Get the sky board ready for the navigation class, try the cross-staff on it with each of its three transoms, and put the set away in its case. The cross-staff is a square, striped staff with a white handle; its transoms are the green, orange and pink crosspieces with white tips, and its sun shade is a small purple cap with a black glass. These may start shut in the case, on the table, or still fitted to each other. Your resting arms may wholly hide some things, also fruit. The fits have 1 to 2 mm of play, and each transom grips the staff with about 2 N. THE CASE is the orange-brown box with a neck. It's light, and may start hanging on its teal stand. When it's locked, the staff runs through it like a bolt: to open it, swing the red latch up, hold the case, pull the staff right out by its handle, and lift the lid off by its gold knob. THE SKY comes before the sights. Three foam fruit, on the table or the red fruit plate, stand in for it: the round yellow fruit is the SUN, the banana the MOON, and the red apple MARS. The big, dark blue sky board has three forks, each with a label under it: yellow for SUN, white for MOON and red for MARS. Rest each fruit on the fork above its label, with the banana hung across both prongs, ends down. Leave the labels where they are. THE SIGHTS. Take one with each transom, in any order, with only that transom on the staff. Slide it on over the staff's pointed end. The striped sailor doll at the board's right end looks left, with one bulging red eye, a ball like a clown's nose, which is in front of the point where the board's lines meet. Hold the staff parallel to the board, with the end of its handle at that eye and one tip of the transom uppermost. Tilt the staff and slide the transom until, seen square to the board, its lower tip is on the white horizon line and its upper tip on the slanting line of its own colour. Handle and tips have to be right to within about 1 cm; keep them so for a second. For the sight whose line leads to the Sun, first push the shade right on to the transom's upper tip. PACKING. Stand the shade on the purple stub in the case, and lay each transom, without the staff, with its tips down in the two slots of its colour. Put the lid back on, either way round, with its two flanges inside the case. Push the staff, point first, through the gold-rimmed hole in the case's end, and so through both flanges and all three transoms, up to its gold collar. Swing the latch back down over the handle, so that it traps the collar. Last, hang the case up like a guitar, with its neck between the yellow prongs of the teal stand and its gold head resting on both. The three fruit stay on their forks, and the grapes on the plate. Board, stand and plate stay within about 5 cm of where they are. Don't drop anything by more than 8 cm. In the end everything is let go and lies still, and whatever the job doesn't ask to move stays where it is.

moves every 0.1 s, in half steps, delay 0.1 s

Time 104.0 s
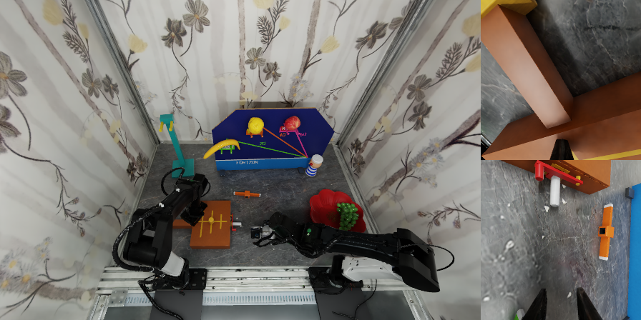C551 R528705328458576550495443582027 L455712336493599489548513587000

R410516488498488530500 L494558493
R412516487498488530500 L494558493
R437508491499490523500 L494556493
R445502492499492523500 L494556493
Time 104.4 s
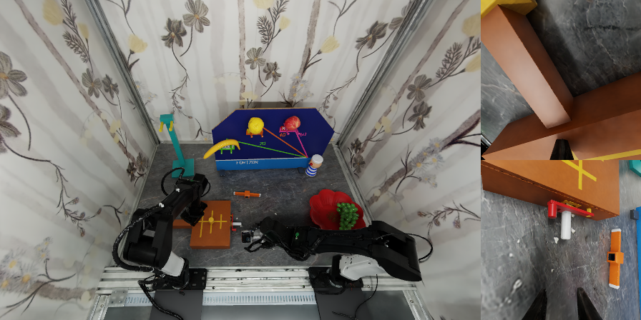C551 R519709327450572547496443582027 L455712336493599489548513587000

R448498494500492522500 L494556493
R450504490499492519500 L494558493
R457508489497492516500 L494558493
R463504491496492514500 L494558493
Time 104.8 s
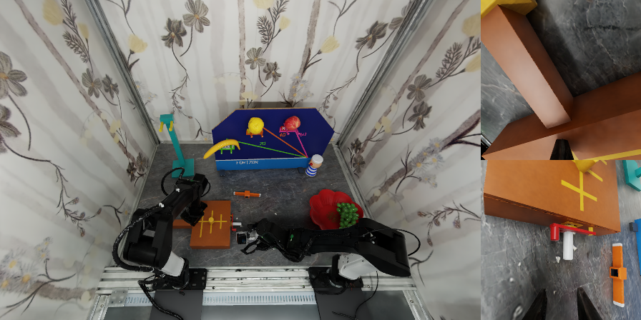C551 R513711327444568546498442582027 L455712336493599489548513587000

R466500492496492514500 L494558493
R469502491497494512500 L494558493
R469500491497494512500 L494558493
R469500491497494512500 L494558493
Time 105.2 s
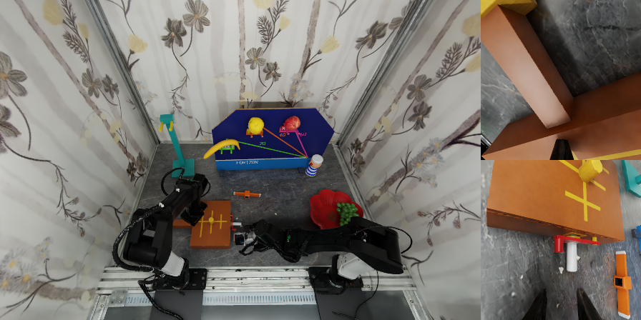C551 R509712326440567545498443582027 L455712336493599489548513587000

R473498493497494512500 L494558493
R476494494498496510500 L494556493
R481492494499496508500 L494556493
R483492495499496508500 L494556493
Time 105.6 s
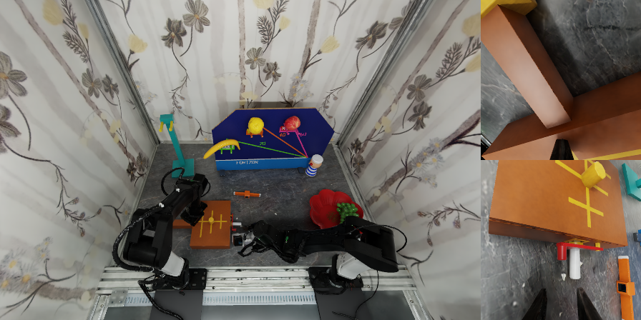C551 R508713326439566544498443582027 L455712336493599489548513587000

R484494496497496507500 L494558493
R486494496498496506500 L494558493
R489496495 L494558493
R490496498 L494558493
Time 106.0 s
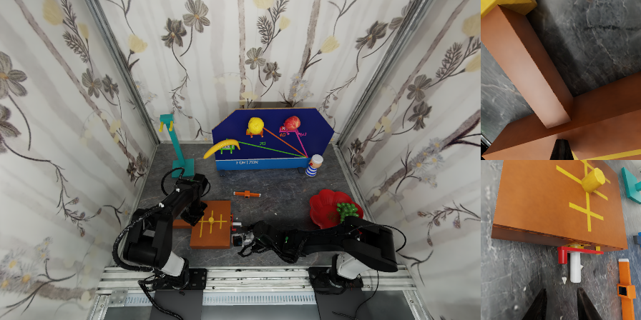C551 R507713325437565543498443582027 L455712336493599489548513587000

R492496499 L494558493
R494496500 L494558493
R496494500 L494558493
R496494500 L494558493
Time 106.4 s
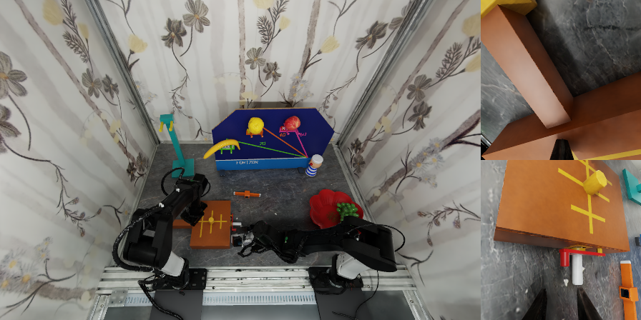C551 R506713325437565542498444583027 L455712336493599489548513587000

R497496501 L494558493
L494558493
L494558493
L494556493
R484510508499502502500 L496556494
R468520515 L494556493
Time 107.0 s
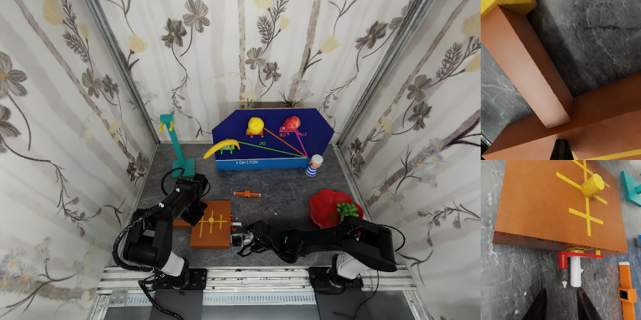C551 R505712325436564543498444583027 L455712336493599489548513587000

R464526519 L494558493
R470522520 L494558493
R477514519 L494558493
R479512519 L494558493
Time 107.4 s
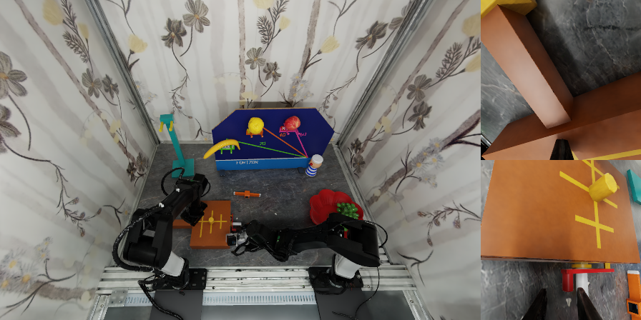C551 R500717327437565542498444583027 L455712336493599489548513587000

R485508515501502503492 L494556493
R494506510501502503492 L494556493
R501502509501502503495 L494556493
R503504508 L494558493
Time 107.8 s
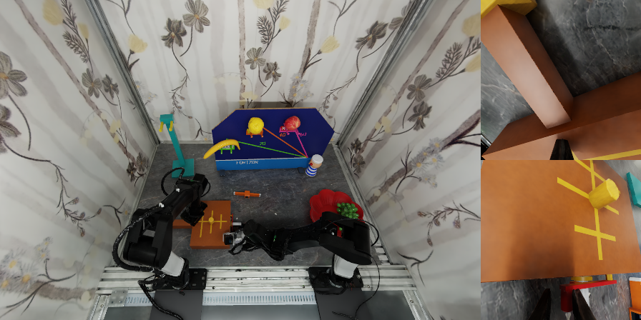C551 R497718328436564542499444583020 L455712336493599489548513587000

R503504508 L494558493
R504504506 L494558493
R502502505500500500493 L494558493
R503502503500500500493 L494558493
R504502502 L494558493
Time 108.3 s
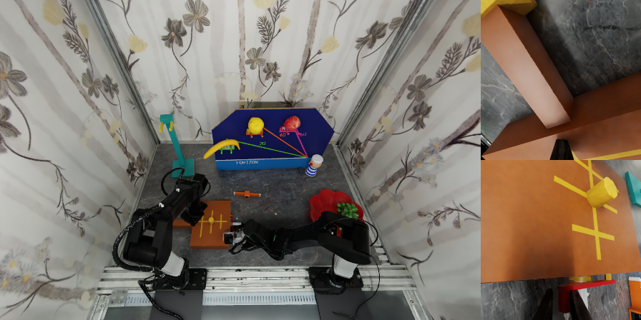C551 R497718329436563543500444583013 L455712336493599489548513587000

R503504497 L494558493
R503504497 L494558493
R503504497 L494556493
R503504497 L494556493
R503504497 L494556493
R503504497 L494558493
R503504497 L494558493
R503504497 L494558493
R504484502486500498500 L494558493
R505462504470498498500 L494558493
R504446512456498497500 L494558493
